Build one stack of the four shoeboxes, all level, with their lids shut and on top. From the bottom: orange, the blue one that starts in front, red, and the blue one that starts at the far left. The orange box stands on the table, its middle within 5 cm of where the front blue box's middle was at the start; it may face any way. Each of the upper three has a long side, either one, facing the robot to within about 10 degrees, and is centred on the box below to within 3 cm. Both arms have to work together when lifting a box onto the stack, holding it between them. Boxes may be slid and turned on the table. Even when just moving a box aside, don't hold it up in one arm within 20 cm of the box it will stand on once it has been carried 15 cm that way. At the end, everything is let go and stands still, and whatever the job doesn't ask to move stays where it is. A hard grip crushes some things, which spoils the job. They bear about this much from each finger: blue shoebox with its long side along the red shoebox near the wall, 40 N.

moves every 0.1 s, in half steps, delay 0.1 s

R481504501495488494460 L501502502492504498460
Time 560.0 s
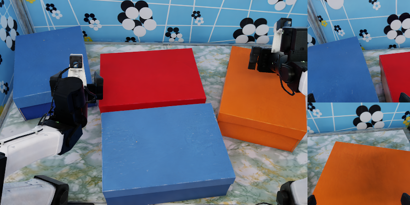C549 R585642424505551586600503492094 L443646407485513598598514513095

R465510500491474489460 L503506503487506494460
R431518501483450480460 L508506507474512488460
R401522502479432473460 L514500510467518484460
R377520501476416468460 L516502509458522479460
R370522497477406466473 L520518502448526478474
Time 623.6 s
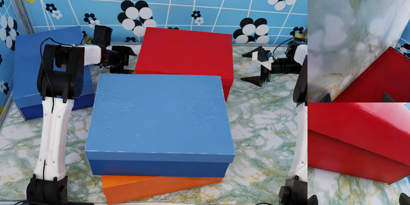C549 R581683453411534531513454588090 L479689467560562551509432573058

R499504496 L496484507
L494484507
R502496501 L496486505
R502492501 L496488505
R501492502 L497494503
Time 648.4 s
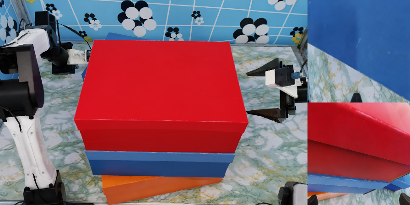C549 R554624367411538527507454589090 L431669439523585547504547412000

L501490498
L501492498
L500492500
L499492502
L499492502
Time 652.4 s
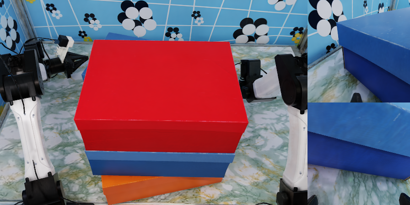C549 R538686430415536538526467591090 L435679463585513551551498414000

R495502509 L501528496
R497502503 L501514498
L501504498
hold
L501504498
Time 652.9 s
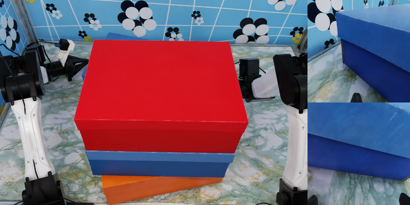C549 R538686432415536539527466590090 L435683462585513551551497414000

L501504498
L501504498
L501504498
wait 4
R485498508 L516500496
R471496514502500501500 L531498493502500501500
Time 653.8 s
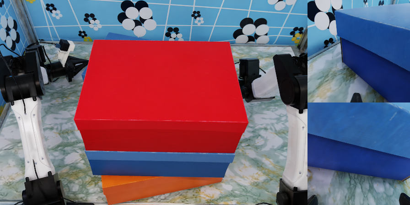C549 R538686432415536539527465590090 L435683462585514551551496414000

R457504512 L539500488
R452512507 L546492493
R454514507 L547482495508500502500
R456508514 L547472497510500503500
R457488510505498504500 L558468488506510500500
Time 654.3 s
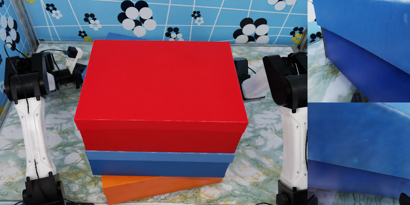C549 R528687433414536537525465591090 L443689458586514549550493414000

R456476502508492507500 L574468474502522494500
R459462496510488507500 L575458472502528492500
R450444492516482511500 L588446463503534490500
R445416494519480512500 L589420468505538491500
R440388499523478515500 L594392471509540492500
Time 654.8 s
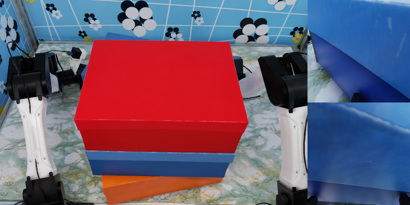C549 R526687434415536538526466590090 L446689457586514548550492414000

R441348503523476519500 L592348477510540493500
R441312503525474522500 L593310481513542491500
R444276492526472524500 L594282471513540491500
R447258480526468526500 L593276459510538493500
R452258465520464525500 L597282439505538491500
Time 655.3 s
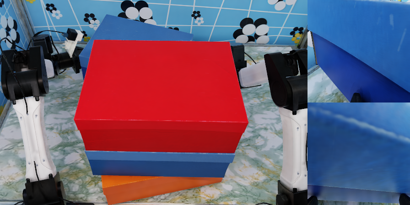C549 R525669440413532538527464590090 L445664461586513550551497414000

R455266455517464522500 L596292430500536492500
R455276447513464519500 L597300420498534491500
R457280439511464518500 L594304413497532491500
R456284443511464520500 L594300413497532491500
R457288448511464520500 L595294418498532491500
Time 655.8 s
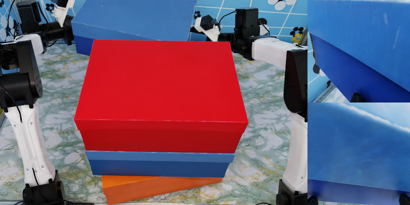C549 R526640441409526533523464591090 L444635458584512554554499416000

R456292452510464522500 L597290420500534492500
R456298452508464521500 L597290418500534494500
R456320452503468520500 L596298414498534493500
R459354455494470515500 L598302408498536493500
R463398448487474509500 L598334393496536493500
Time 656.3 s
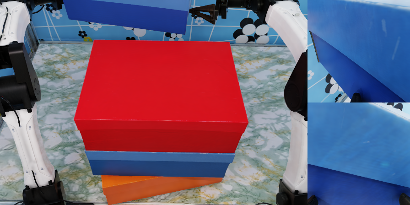C549 R526599440404512526518456588090 L444600456581511558558502418000

R466428440482476505500 L598370387494538492500
R468468418481478501500 L596432372488536492500
R472488402484478499500 L594454357492534493500
R483496372488476497500 L596456316498530493500
R496476344499476496500 L597428283512528495500
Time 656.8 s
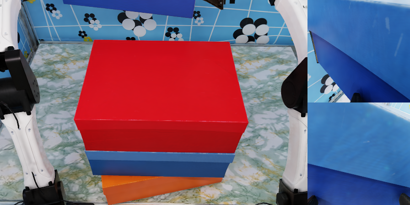C549 R528591433403514520515468594090 L446592445579516559561490421000

R503454321512476493500 L596406259525526499500
R508450317517478492500 L594396257534528499500
R511466315513482491500 L591414262530530498500
R514486319507486490500 L588436272523532499500
R513502320501490490500 L584452279518534497500
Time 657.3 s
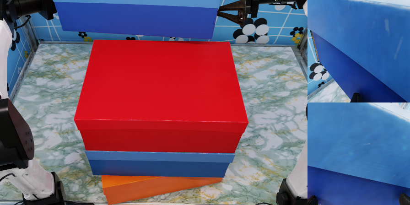C549 R534584406403519517509464593090 L451586414575514565566494425000

R514504317501492490500 L579462281514536496500
R514508317500492492500 L576474283512536495500
R516506319501492496500 L575482287512538495500
R512520345501488498500 L570502310509536497500
R508532373500486500500 L565518336507536496500
